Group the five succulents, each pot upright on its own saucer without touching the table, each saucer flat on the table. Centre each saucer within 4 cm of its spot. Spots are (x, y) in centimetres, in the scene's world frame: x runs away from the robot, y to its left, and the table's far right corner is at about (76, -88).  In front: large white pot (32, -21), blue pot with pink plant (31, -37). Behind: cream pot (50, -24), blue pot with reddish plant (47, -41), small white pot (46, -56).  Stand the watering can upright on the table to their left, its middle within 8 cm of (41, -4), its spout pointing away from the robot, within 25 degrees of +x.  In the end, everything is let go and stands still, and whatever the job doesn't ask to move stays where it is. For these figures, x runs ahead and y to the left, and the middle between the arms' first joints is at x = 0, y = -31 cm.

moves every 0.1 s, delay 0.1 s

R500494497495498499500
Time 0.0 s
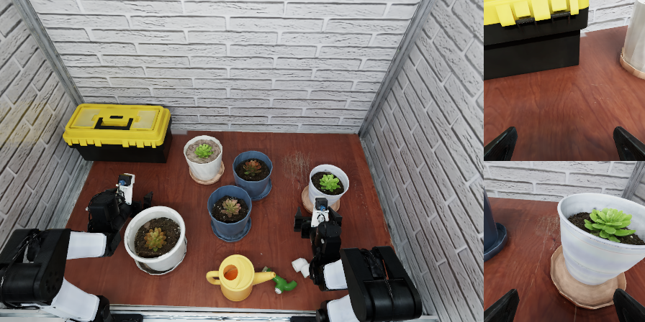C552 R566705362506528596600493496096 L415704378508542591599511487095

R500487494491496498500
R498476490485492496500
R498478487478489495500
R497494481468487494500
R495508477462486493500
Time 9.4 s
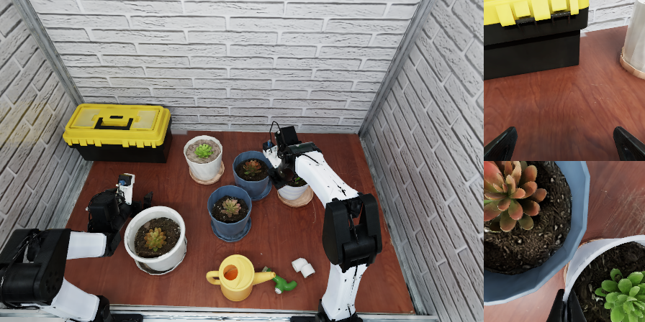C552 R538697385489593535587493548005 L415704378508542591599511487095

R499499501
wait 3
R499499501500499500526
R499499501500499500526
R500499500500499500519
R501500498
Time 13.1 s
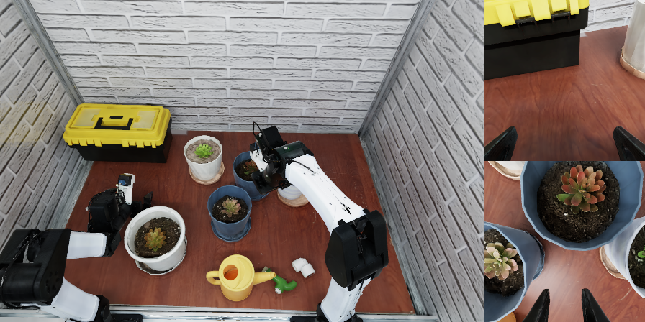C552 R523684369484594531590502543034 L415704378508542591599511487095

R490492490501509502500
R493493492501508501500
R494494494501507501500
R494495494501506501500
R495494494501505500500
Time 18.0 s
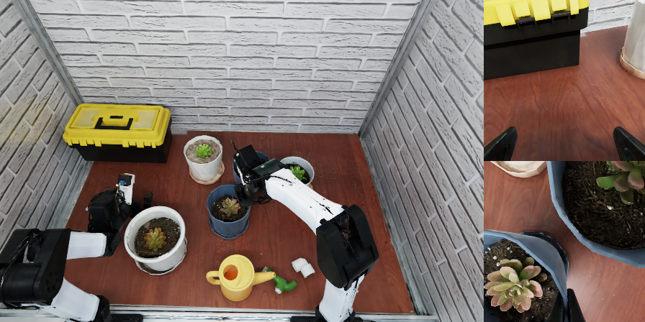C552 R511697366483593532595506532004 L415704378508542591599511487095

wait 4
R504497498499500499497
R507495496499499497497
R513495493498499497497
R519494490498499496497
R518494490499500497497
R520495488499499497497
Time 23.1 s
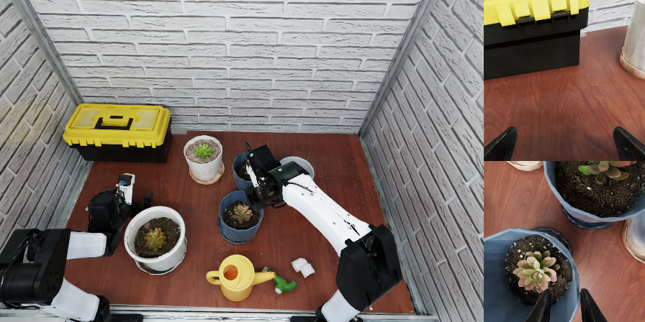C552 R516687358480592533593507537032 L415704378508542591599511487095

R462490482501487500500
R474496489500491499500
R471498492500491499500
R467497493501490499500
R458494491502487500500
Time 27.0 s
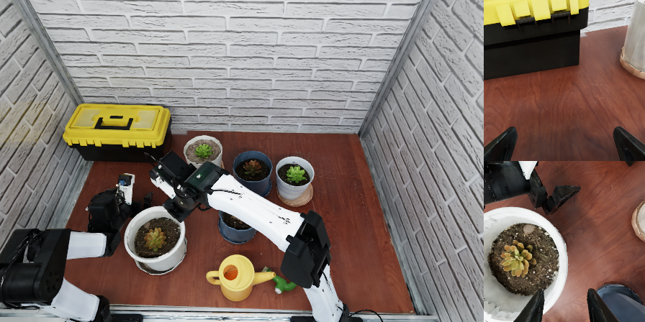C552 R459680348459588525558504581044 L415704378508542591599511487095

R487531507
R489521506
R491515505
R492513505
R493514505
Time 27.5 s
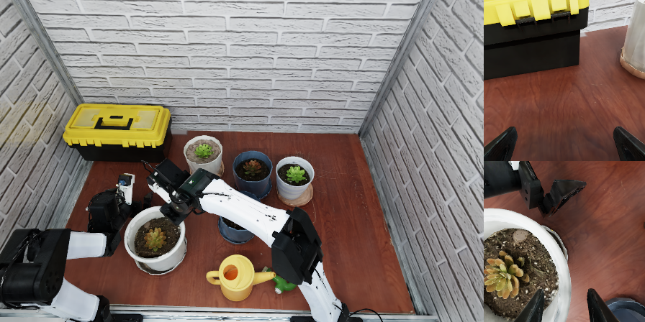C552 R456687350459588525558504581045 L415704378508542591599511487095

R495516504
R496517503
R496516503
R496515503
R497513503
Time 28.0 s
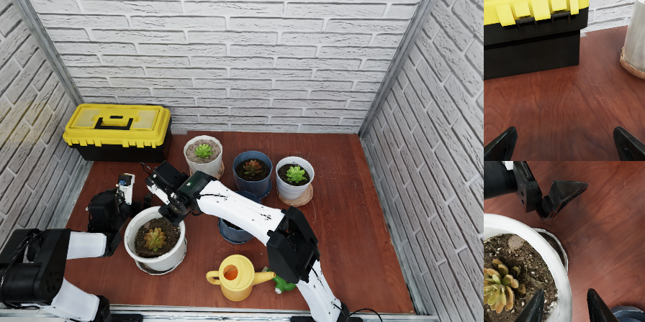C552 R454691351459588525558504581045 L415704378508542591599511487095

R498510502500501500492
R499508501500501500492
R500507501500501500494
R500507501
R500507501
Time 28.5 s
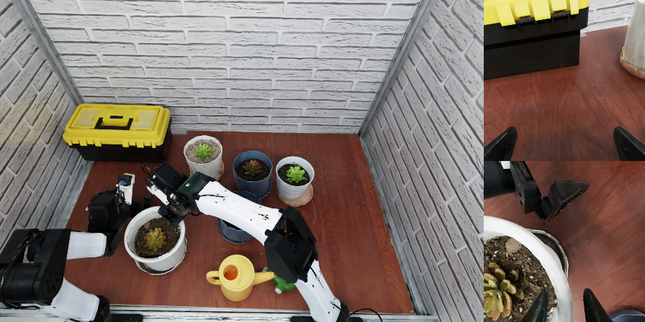C552 R453692351458587525558504581037 L415704378508542591599511487095

R500506501
R500504501500501500464
R500502501500501500464
R500501500500501500486
R502502502501501499488
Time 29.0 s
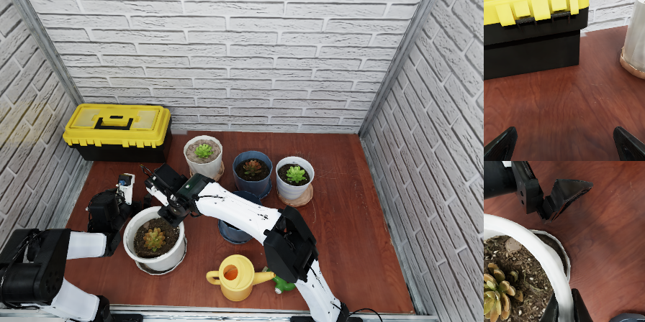C552 R453693351457587524557506582013 L415704378508542591599511487095

R502502502501501499488
R502502502501501499488
R502502501
R502502502
R502502502
R502501502
R502501502
R502501502
R502501502
R502501502
R502501502
R502501501
R502501502
R502501502
R502501502
R504498504502501498490
R506495507503501497490
R510494512504500496490
R514493518504501496490
R521493526504501496490
R526493533504500496490
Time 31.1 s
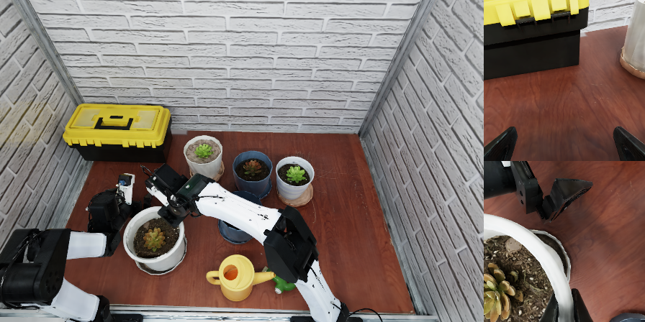C552 R453693351457587524558506581013 L415704378508542591599511487095

R532493540504500496490
R536493544504500496490
R535493542504500496490
R533493539503499496490
R531493535503499496490
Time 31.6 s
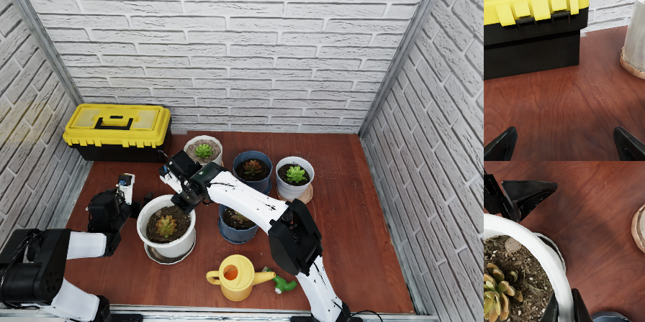C552 R462693363458587525559505581013 L415704378508542591599511487095

R528493532503498497490
R525493527503498497490
R519493520503498497490
R517493518502499497490
R516494517502499497490
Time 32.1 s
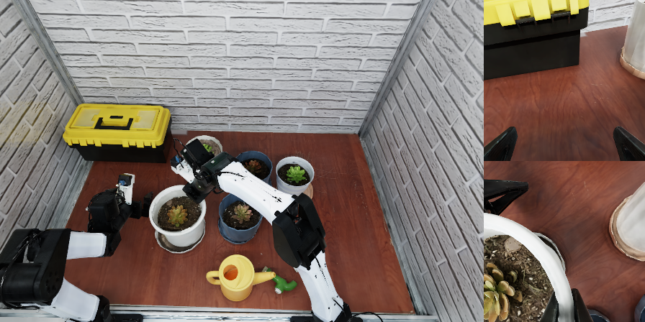C552 R467693370458587526559504581013 L415704378508542591599511487095

R517494518502499497490
R519494519502500498490
R518494518502500498490
R517496517501500498490
R516498516500500499490
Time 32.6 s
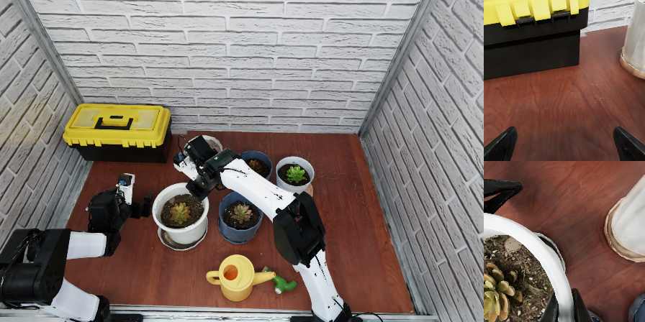C552 R469693372458587525558505582013 L415704378508542591599511487095

R515499515
R514499514
R512499513
R511499511
R511499511
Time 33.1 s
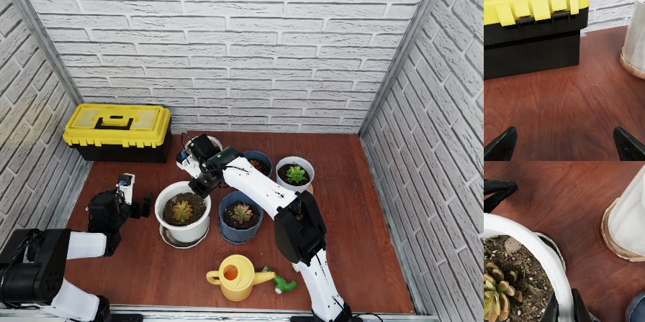C552 R470693374457587524558506582013 L415704378508542591599511487095

R511499511
R511499511
R510499510
R508499507
R504499503
hold
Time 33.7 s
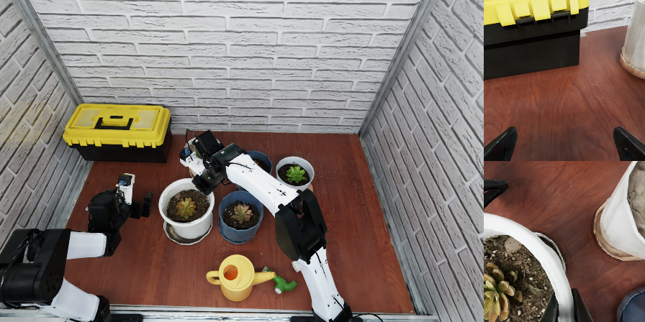C552 R473693377457587525558505582013 L415704378508542591599511487095

hold
R500499498
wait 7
R500499499499500500527
R501500499499500500527
R499499498499500501522
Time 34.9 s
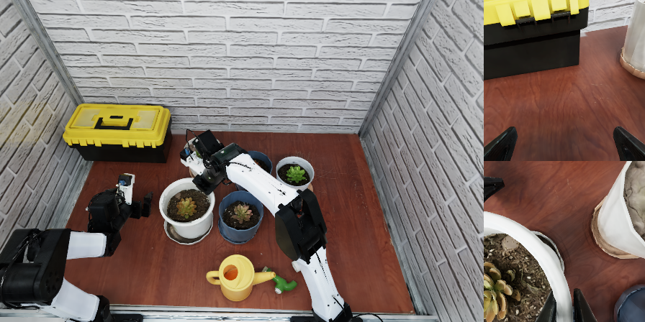C552 R475694377461588526559502581028 L415704378508542591599511487095

R492497497498499505500
R490496497498498506500
R490496497498498506500
R491497498498498505500
R492497499499499505500
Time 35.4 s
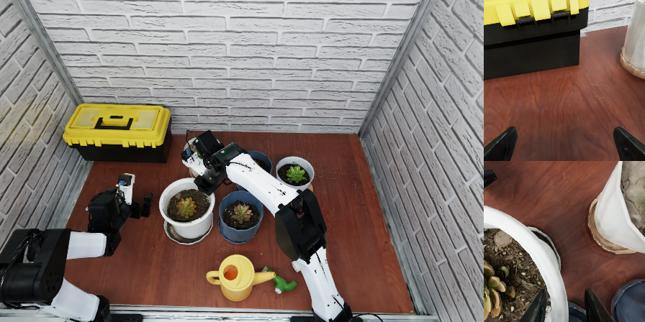C552 R475694377462589525559502581039 L415704378508542591599511487095

R500485497500500503500
R508473494
R526461490501502501500
R542448487501504501500
R553452487502506501500
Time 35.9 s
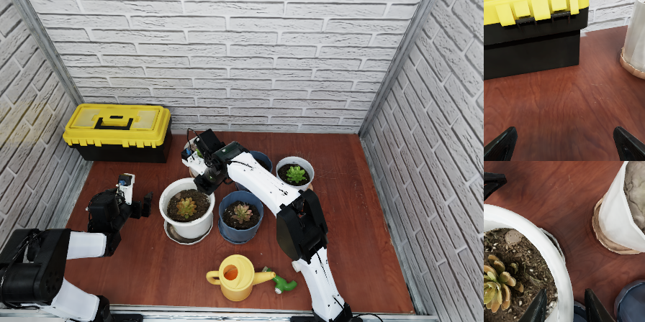C552 R477691376459588524558505581039 L415704378508542591599511487095

R556466488502507500500
R554485487500507499500
R535497490499504498500
R533497493500504499500
R535493493502504499500
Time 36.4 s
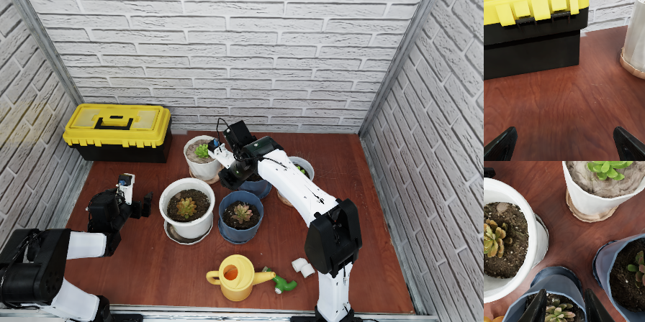C552 R495681373461588528567505574039 L415704378508542591599511487095

R544490491502505500500
R535486495503504500500
R534485496504504501500
R535488494503504500500
R543492490502505500500
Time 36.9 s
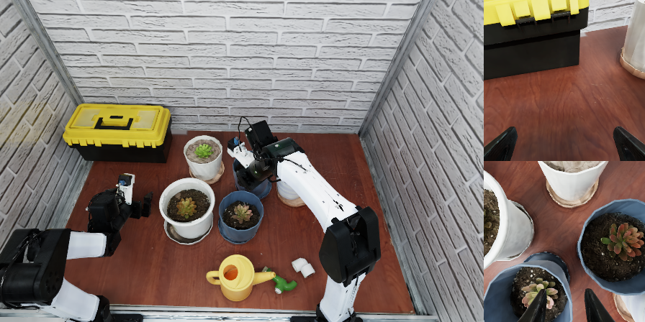C552 R509680373464588531572505569039 L415704378508542591599511487095

R534490493502504500500
R535489493503504500500
R535490492502503499500
R542492489501504499500
R534492490501503499500
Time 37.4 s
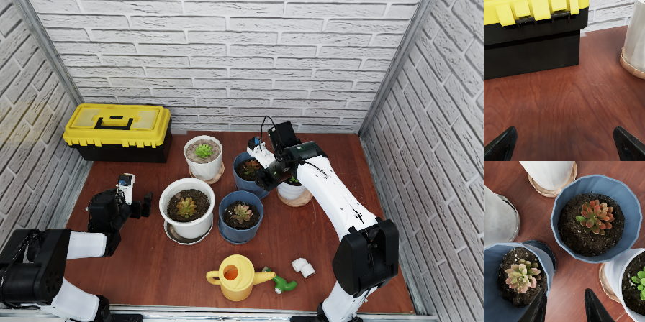C552 R526677372467587536578504562039 L415704378508542591599511487095

R534493488500503499500
R535493486500503499500
R541494485499504499500
R533494486499503499500
R532494485499503499500
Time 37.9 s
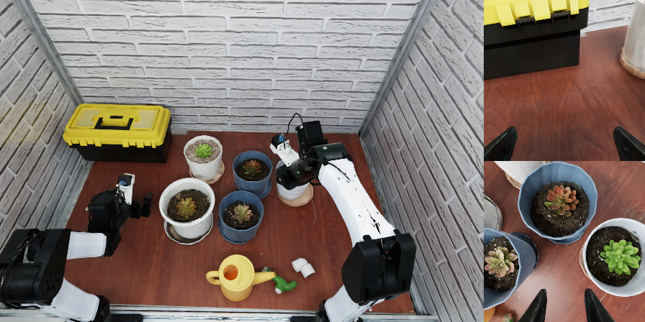C552 R539675372469586540583503555039 L415704378508542591599511487095

R530495484499502499500
R531495484499503499500
R531495485499503499500
R519496485
R514498485498500499500
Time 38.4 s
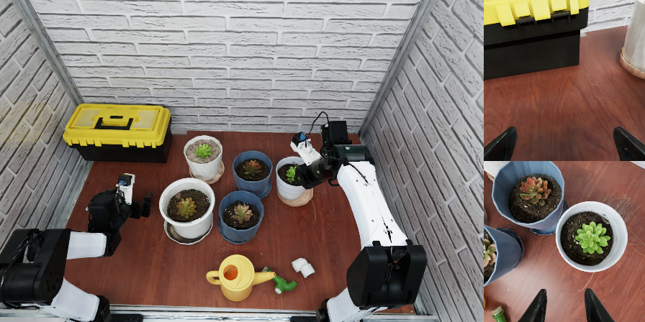C552 R552673371473586543587503550039 L415704378508542591599511487095

R511498486
R512496487499500499500
R511496487
R510495488500500499500
R509494488
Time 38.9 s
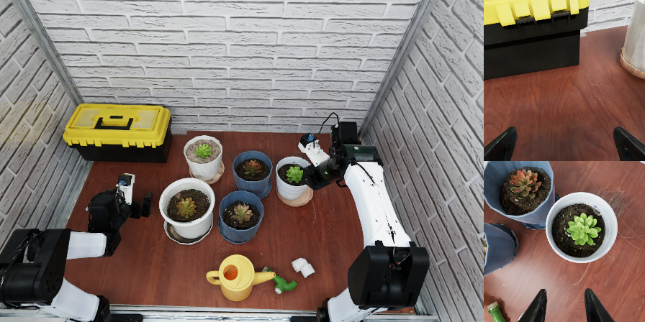C552 R557673370474587543588503548039 L415704378508542591599511487095

R509494488500500500500
R508494488
R505494489
R501494489
R499494490
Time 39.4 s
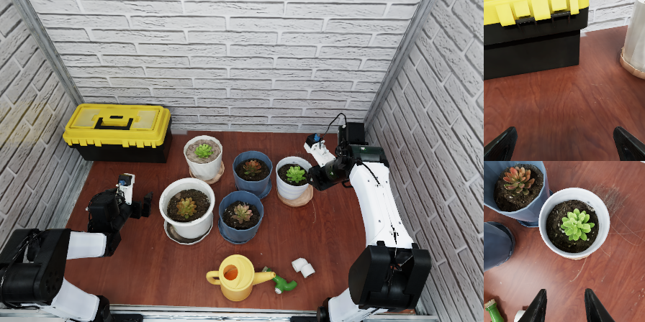C552 R560673370474587543588503547039 L415704378508542591599511487095

R499494490
R500494490
R500494490
R500495491
R500498494
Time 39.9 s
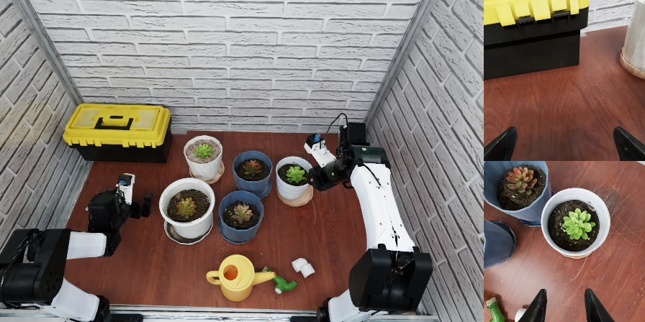C552 R560671368474586543588503548039 L415704378508542591599511487095

R500502497
R500504498
R500504499
R500504500
R500503500
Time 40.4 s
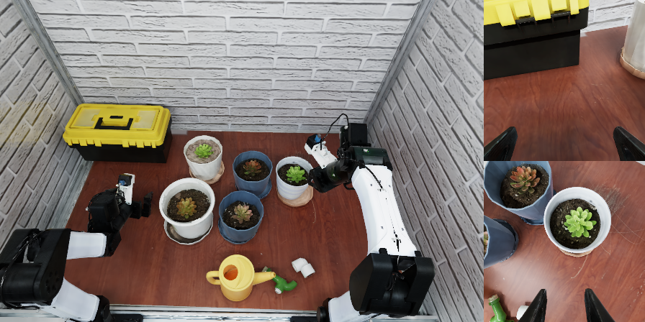C552 R560671367474586543588503548039 L415704378508542591599511487095

hold
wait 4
L507488502497503501495
L514476504494506503495
L524457509490511505489
L531446510487515507491
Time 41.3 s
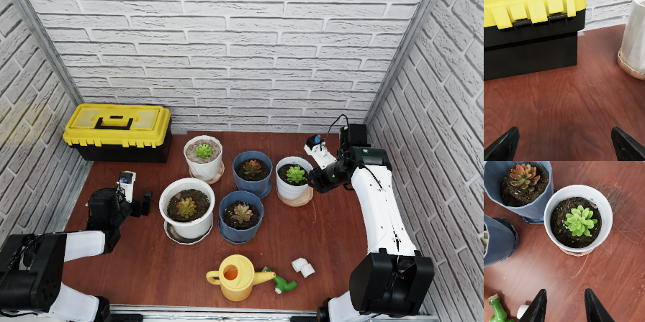C552 R560671367474587542588503548039 L418697380510543590598512483087

L536453506481517508487
L539467498476518509491
L544485494472519510487
L547495495471519510491
L547510496472518510487
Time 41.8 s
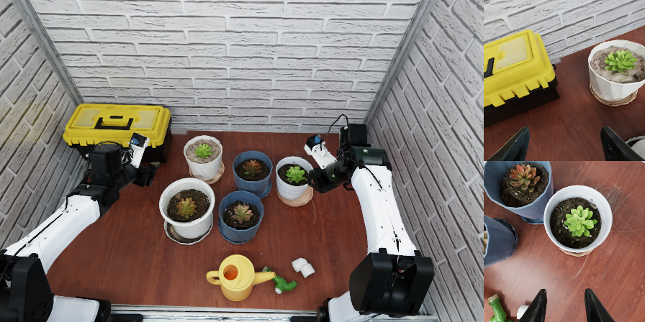C552 R560671367474586543588503548039 L434671389523556580590518461066

L544517495474516510491
L538518493478514508500
L537515496481513508492
L538513499483512507492
L541513502484512507495
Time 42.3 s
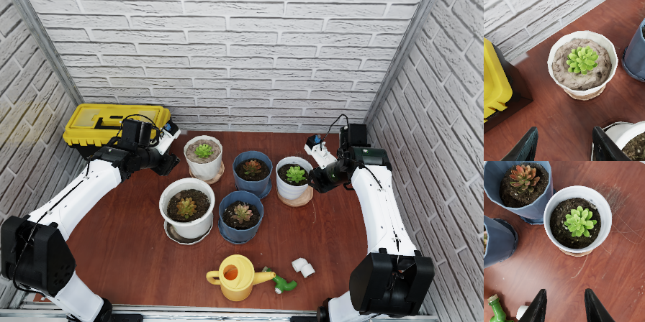C552 R560671367474586543588503548039 L450673392529573562581516443051

L541514502484512507491
L536514501485511507491
L530513499486510506500
L523512496488508505500
L515511492490506504500
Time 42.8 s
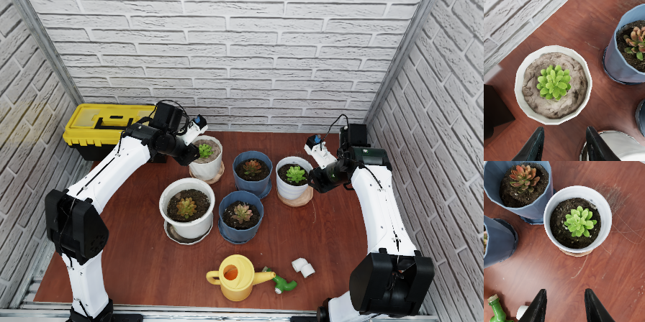C552 R560671367474586543588503548039 L467675398531583547571513431041

L513511491490506504495
L513509493491506503495
L514508495492506502500
L513509493492505502500
L511509492492505502500
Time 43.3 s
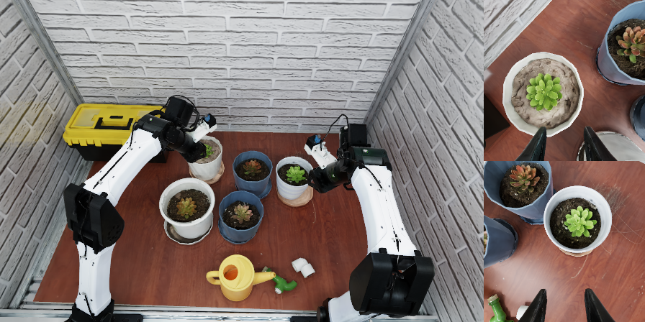C552 R560671367474586543588503548039 L471676399531586541568511427036

L511508493493505502500
L511508493493505502500
L510509493493504502500
L508509492494504502500
L505509491494503501500
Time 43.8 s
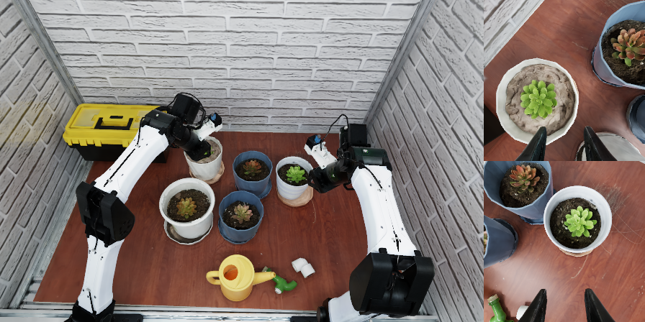C552 R560671367474586543588503548039 L474677400530587538566510425036

L503508491495503501500
L503506493496502500500
L503506494497502500500
L503506494497502500500
L503505494497502500500
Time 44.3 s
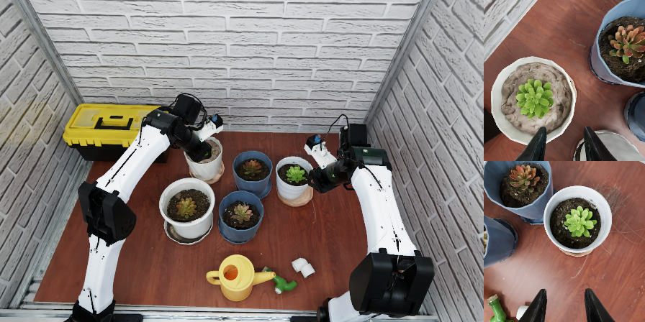C552 R560671367474586543588503548039 L475677399530588536565509424036

L502505495497502500500
L502505497
L501503499
hold
L500497501
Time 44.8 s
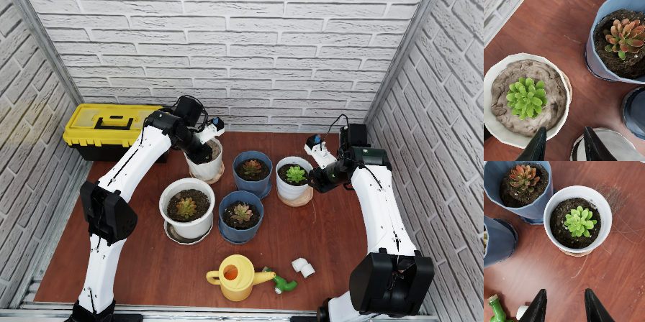C552 R560671367474586543588503548039 L475679398531590532563506423036

L500497501
L500497501
L500497501
L500497501
L500497501
L500498501
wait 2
L504509504
L509519507
L512528509
L513535509
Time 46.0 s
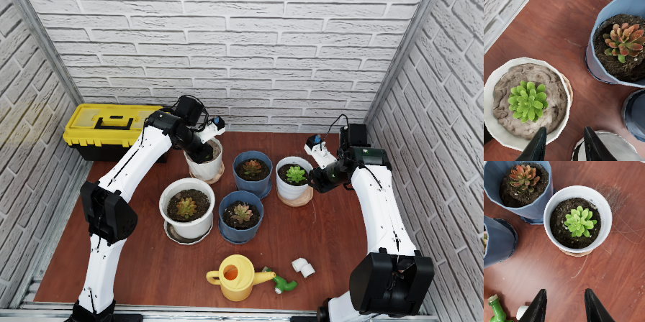C552 R560671367474586543588503548039 L477680399532588534563507422036

L511536509
L507529509
L505523508
L504520507
L504520505499497501500
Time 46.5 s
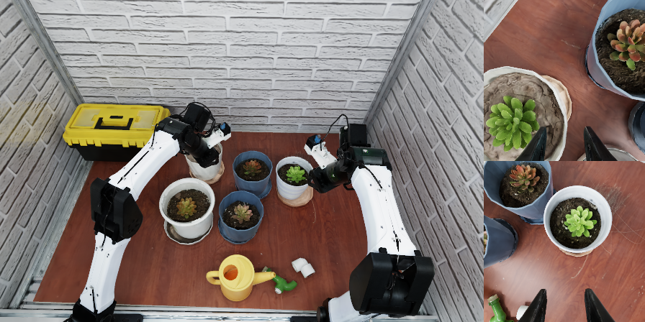C552 R560671367474586543588503548039 L480687401532589533562507422036

L503522504498497502500
L502523503498497502500
L501523504498497502500
L501521504499497502500
L500518503499498502492
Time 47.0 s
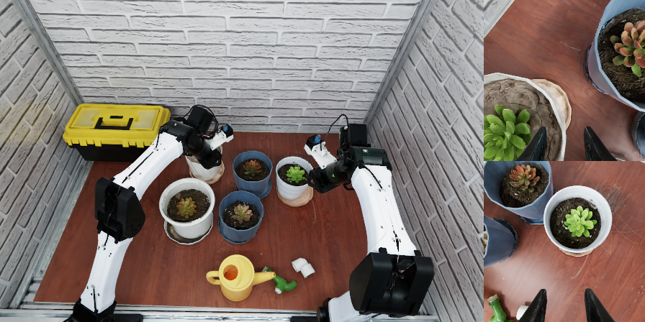C552 R560671367474586543588503548039 L482691402533588534562507422036

L499516502498498502492
L498515501498498502500
L498514501498498502500
L498511501499498501500
L498511501499498501500
